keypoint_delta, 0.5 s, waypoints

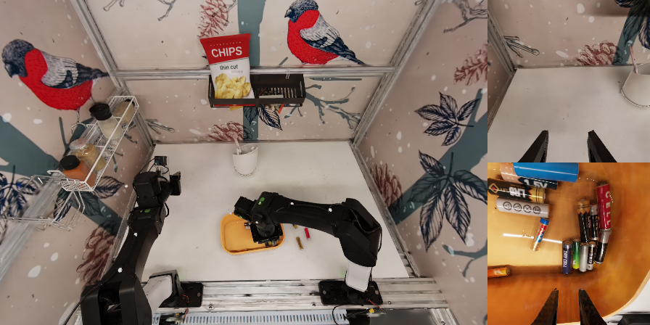R 79 788 280, 12 99 0, 97 -11 21, 19. L -274 644 472, 5 39 92, 100 -1 -5, 37. Camera 858, -1 77 63, 100 1 0

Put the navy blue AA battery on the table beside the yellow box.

R498529503498499507490501502 L500500500505500500496500500
